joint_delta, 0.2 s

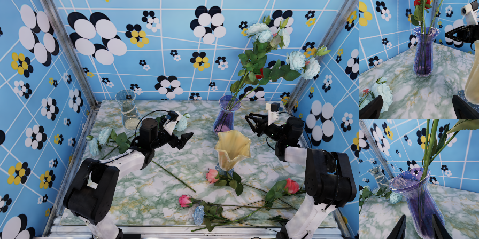R joints -8 107 54 49 -52 15, 485 -244 196, 73 69 -5, 64 -70 -31, 35. L joints -21 97 52 32 30 5, 419 52 198, 60 -77 -21, -78 -62 4, 92. Camera -114 67 888, 64 0 -77, 1 -100 0

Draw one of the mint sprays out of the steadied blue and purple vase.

R524442432623679651499 L445661602645429469501
